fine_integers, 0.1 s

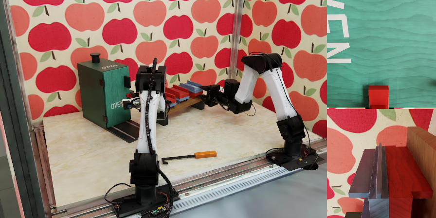R 514 -213 111, 95 30 1, 1 0 -100, 45. L 533 141 140, 94 33 -1, 1 0 100, 10. Camera -699 577 632, 83 -40 -40, -43 -90 0
51363,-21273,11109,-13284,9696,-9846,4533,53272,14150,14006,10375,14602,14467,1005

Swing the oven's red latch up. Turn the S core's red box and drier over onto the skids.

52264,-20932,10797,-13391,9724,-9851,4636,53183,14193,14706,10827,14371,14899,0
